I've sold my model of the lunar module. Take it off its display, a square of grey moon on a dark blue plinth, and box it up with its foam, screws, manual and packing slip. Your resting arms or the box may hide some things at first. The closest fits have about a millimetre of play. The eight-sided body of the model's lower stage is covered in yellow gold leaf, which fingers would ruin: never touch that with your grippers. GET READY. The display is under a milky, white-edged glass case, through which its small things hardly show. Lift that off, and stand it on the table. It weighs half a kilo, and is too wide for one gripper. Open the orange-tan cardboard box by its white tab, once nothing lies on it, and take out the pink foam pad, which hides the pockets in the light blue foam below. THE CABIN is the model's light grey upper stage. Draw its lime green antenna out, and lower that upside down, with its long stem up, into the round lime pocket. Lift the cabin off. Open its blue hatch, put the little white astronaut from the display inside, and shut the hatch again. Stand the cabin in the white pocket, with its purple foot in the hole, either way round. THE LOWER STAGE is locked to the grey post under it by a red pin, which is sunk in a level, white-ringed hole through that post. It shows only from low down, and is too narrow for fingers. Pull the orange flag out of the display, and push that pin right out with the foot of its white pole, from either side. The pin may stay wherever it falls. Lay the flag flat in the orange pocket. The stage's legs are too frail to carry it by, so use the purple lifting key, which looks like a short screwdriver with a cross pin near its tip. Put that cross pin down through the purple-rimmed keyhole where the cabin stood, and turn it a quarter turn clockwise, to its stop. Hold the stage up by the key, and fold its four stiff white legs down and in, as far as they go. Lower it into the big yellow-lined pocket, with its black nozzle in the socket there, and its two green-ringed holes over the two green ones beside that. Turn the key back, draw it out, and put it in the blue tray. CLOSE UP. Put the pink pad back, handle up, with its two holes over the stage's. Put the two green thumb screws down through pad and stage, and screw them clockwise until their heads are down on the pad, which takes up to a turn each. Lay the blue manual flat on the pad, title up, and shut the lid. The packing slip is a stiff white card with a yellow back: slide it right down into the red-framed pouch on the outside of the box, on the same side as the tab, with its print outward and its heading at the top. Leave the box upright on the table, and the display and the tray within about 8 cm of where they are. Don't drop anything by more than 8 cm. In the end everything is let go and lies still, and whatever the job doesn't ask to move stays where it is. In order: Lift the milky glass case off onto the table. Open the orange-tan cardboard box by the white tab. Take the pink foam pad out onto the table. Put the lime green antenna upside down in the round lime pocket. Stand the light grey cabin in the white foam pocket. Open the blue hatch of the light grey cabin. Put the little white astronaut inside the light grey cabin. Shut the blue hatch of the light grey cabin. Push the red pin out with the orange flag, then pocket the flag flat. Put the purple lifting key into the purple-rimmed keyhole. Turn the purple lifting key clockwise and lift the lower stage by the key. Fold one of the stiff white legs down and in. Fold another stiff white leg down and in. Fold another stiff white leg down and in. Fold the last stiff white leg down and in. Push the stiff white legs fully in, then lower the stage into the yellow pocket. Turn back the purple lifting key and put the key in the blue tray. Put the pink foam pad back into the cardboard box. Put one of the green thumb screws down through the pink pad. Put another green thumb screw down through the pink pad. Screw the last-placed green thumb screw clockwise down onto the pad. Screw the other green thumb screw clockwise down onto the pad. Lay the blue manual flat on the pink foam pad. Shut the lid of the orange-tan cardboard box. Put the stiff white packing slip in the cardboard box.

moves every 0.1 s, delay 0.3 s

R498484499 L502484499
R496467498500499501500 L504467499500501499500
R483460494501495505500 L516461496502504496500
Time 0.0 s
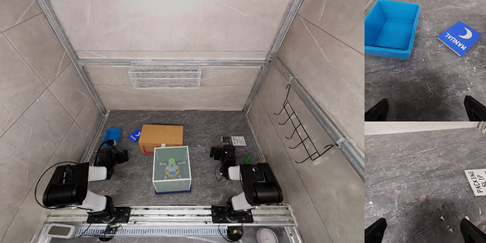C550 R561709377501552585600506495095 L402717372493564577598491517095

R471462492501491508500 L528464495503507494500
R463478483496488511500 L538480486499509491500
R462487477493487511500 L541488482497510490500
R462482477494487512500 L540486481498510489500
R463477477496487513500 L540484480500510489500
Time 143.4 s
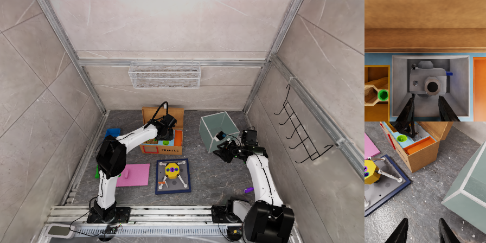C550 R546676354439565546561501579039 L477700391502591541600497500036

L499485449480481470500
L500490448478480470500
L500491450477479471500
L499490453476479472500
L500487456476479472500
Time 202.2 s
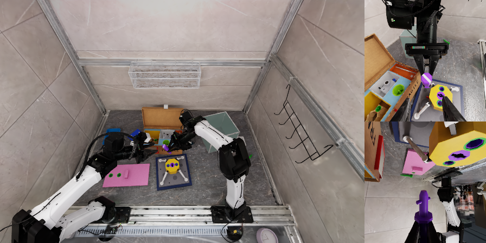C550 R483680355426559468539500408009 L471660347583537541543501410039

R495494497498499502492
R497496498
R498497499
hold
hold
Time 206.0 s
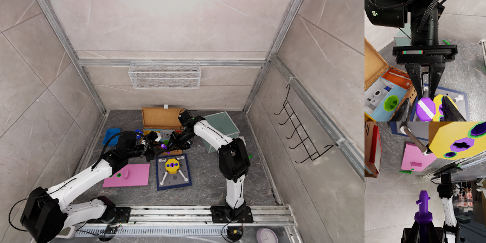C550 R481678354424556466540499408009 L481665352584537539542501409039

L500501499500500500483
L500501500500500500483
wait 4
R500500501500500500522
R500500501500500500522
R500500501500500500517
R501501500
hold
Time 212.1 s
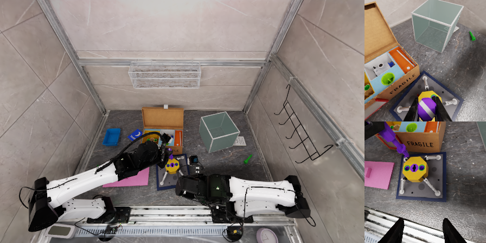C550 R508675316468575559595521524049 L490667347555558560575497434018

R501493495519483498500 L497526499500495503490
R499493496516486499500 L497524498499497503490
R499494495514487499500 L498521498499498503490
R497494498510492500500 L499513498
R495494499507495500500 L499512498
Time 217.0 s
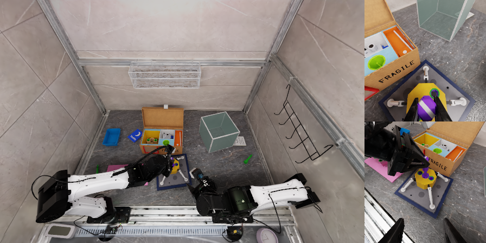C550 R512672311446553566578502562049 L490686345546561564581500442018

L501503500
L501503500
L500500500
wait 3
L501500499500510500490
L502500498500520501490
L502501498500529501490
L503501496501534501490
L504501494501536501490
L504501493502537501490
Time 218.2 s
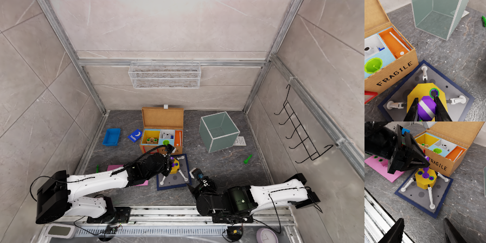C550 R512672311446553566578502562049 L491686345552562559576500434018

L504501493503538501490
L504501493503539502490
L504501492503539502490
L504501492503539501490
L503501491504539500490
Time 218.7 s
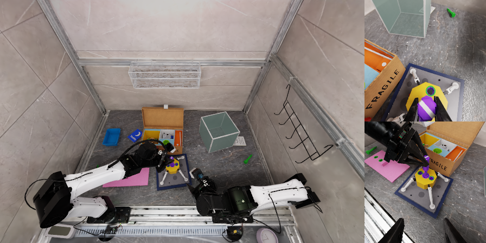C550 R512672311446553566578502562049 L491686344571562533544498410018

L502501491504539500490
L502501491504539500490
L501501491504538499490
L501501491505538498490
L500501490505538498490
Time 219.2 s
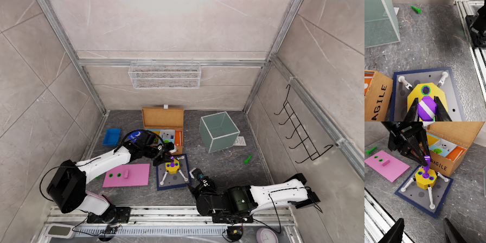C550 R512672311446553566578502562049 L491686344578563500502497400018

L499501491505538498490
L498501492504538497490
L497501492504538497490
L497501492503538496490
L497501492503527496490
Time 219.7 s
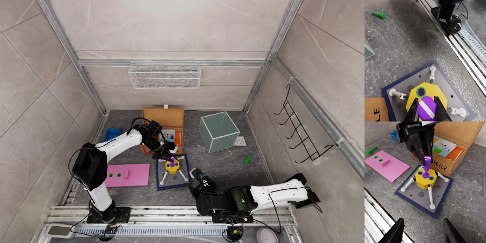C550 R512672311446553566578502562049 L491686342570563467460496408018

L497501493504517496490
L497501494504510497490
L499500495502506498490
L500501497502505498490
L500500497501504499490
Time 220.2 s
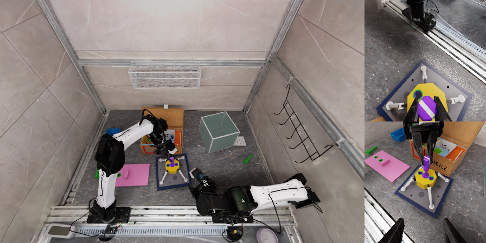C550 R512672311446553566578502562049 L490686341557563447433499426018

L501500498
hold
hold
hold
hold
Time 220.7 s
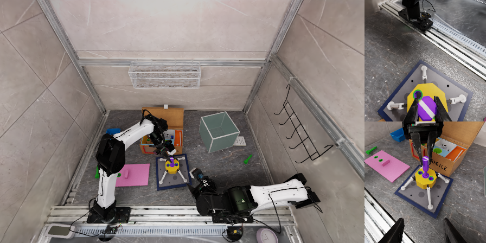C550 R512672311446553566578502562049 L490686341556563446430501429018

L501497499499497500490
L501493499499494500490
L501489499499491500490
L500485498499489500490
L500481499499489499490
L500477500499488499490
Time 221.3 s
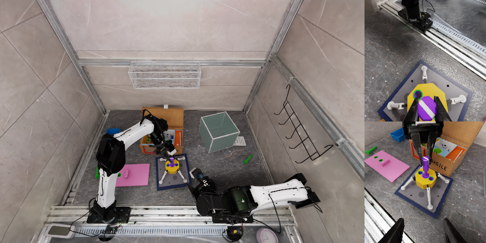C550 R512672311446553566578502562049 L490686341556563446430501428018

L500470499499490498490
L500464499500492497490
L499460498500494497490
L499456498499495497490
L498459497499496497490
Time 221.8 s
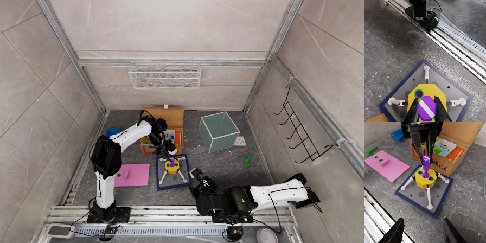C550 R512672311446553566578502562049 L490685341559564451436500423018

L498465496499496496490
L498472496499496496490
L498475496499496496490
L498475496499496496490
L498475496499496496490
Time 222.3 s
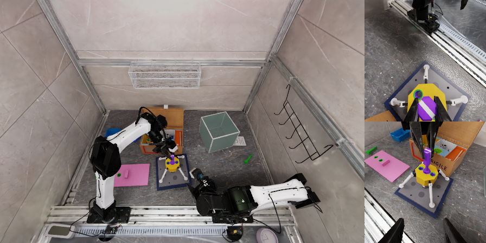C550 R512672311446553566578502562049 L491680342559565452437500422018

L498476496499497496490
L499482496497497497490
L499490496496498498490
L499498496495499500490
L498501498496499501490
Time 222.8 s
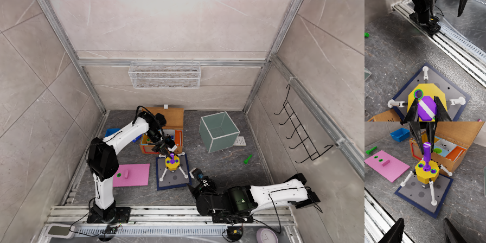C550 R512672311446553566578502562049 L491675341561565455438505422018

L498502499497499501490
L499503500
L499503501
L500504500
L500503500
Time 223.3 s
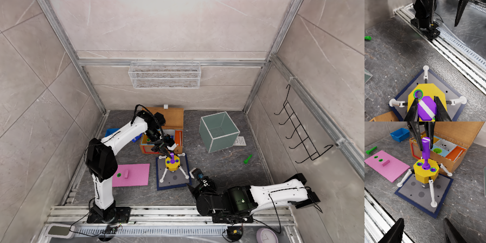C550 R512672311446553566578502562049 L491673340563563454439502421018

L500504500
L500504500
L500503500
L500503500
L500503500
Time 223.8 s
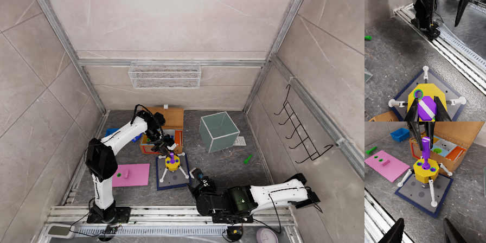C550 R512672311446553566578502562050 L491673340563563454440502420018

L500503500
L500503500
L500502501
hold
hold
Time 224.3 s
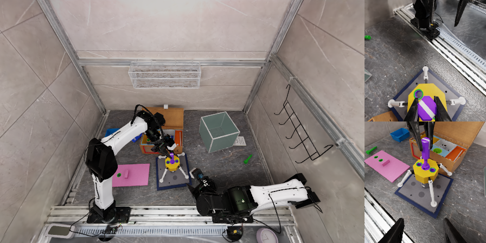C550 R512672311446553566578502562050 L490673340563563454440502420018

hold
R497491502499501507500 L502485504495493499490
R494482503497503514500 L504469507489485498490
R490471505496505523490 L506451509483478496490
R487463507494507529490 L507437509480475494490
R485457510493509535494 L506422506477473492490
R485454512491510538500 L503410503474472490490
R485452514490510540500 L500405501470473490490
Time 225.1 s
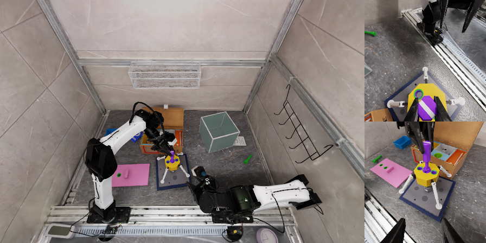C550 R511668312442547566579513560043 L491669343568558455451490413018

R486452514489510541500 L497405500467475489490
R488450516490509542500 L496414506465476491490
R490447517490508544500 L496423511464477493490
R493444518492508544500 L501440532470476494490
R494443518493506543500 L507454549477474495490
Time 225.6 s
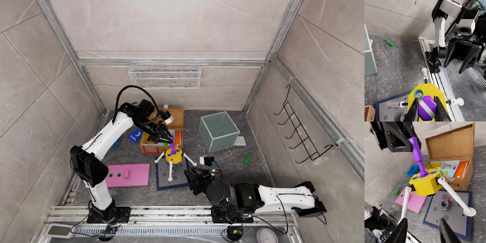C550 R508653318436528571573551546041 L492642346586538466482460410018

R495446516495505540500 L507445549482477491490
R496449515496504537500 L506433542485480487490
R496455511498502532500 L503425530486484485490
R498460510499501528500 L501420520488488484490
R499465508500500524500 L502423514491490484490
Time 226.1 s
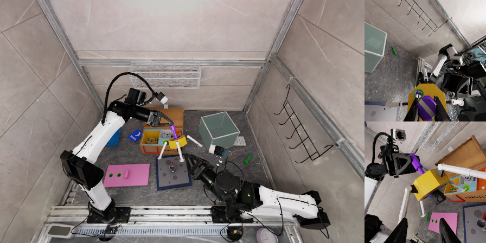C550 R508636326438505578546583531041 L492625360596523482504428431018

R500468507500500521500 L503427512494491484490
R499476503500498515500 L504435513497491485490
R498483501501498510500 L505444515498490486490
R498490499501498506500 L504456513501491489490
R497493499501498504500 L503467511504492491490
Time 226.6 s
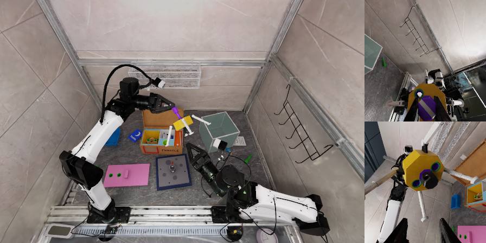C550 R508625331443490581522594527041 L494608369599508491502413451018

R497495499501498503500 L501473508506492493490
R497496499501498503500 L501475506508493494490
R498497499 L501477505508493495490
R498499500 L500478505509493495490
L500479504508493495490
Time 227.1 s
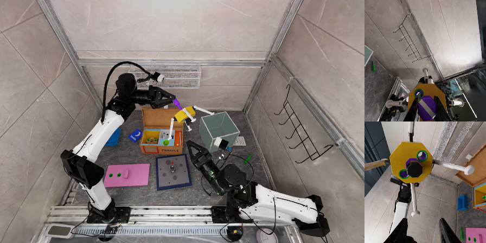C550 R509622331443486581516595528041 L495601372600501493497409458018

R499502500 L500483503507495496490
R499503500 L500488501505497497490
R500503500 L500491498504498498490
R500503500 L501495497
R500503500 L500498497
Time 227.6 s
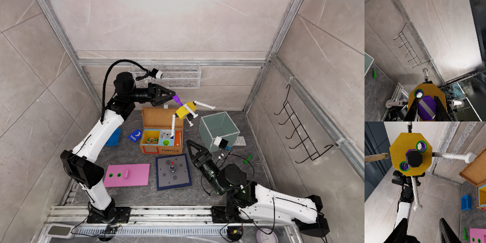C550 R508621331442484580513595529041 L494597374600497498497411454018

R500503500 L499499497
R500503500 L498499497
R500503500 L498499497
R500502500 L499499497
L499500498
L499500498
hold
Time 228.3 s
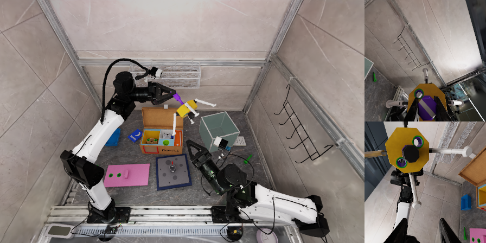C550 R508621331442484580514595529041 L495596374600496500496413451018

L500503500
L500504501
L500504501
L500503501
L500502501
